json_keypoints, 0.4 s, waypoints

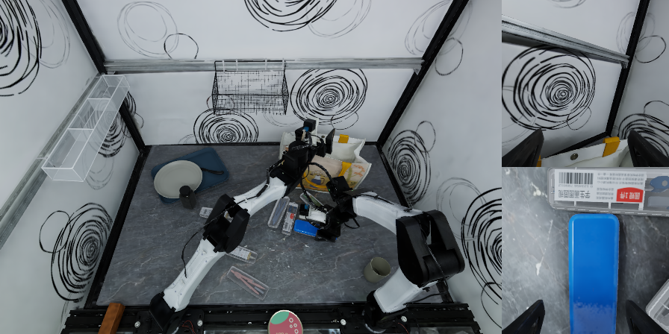R 283 -190 40, 6 32 -95, 96 -29 -3, 77. L 535 -193 298, 81 -55 22, -59 -79 16, 84. Camera -129 60 892, 64 -1 -77, -2 -100 0
{"right": {"points": [274.9, -227.8, 153.4, 236.3, -175.7, 41.5, 328.9, -203.5, 38.4]}, "left": {"points": [438.6, -126.5, 271.9, 504.9, -233.8, 306.2, 565.7, -151.7, 289.3]}}

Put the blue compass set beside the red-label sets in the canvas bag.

{"right": {"points": [281.8, -223.9, 117.3, 252.1, -173.5, 4.6, 331.5, -197.5, 3.5]}, "left": {"points": [404.5, -67.7, 282.1, 475.4, -176.2, 265.3, 533.1, -90.9, 278.9]}}
